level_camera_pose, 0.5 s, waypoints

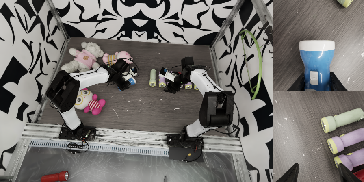R 204 817 476, -45 87 19, 41 2 91, 65. L -47 853 500, 33 91 24, 58 0 -82, 36. Camera 918, 2 88 47, 100 -2 0
R551704369455587519541502591065 L488713375533591524558500418036

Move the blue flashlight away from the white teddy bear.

R551704369455587519541502591066 L497723370542590514532499405018
